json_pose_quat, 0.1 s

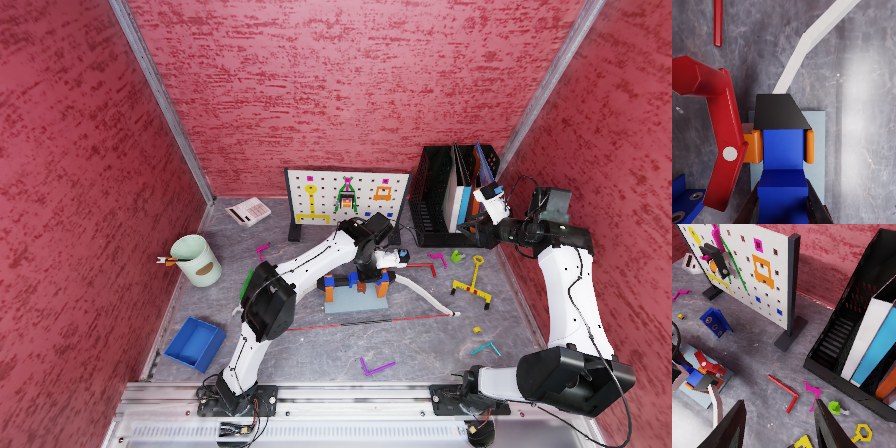R 359 -299 313, 67 47 -58, 57 -82 0, 48. L 305 -67 128, 5 -34 -94, -100 -9 -2, 28. Camera -111 64 879, 63 -2 -77, -1 -100 2
{"right": {"position": [0.359, -0.299, 0.313], "rotation": [0.138, -0.847, -0.268, -0.439], "gripper": 0.048}, "left": {"position": [0.305, -0.067, 0.128], "rotation": [0.110, 0.725, -0.666, 0.137], "gripper": 0.028}}

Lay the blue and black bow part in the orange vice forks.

{"right": {"rotation": [0.138, -0.846, -0.268, -0.439]}, "left": {"position": [0.305, -0.067, 0.149], "rotation": [0.110, 0.724, -0.666, 0.140], "gripper": 0.000}}
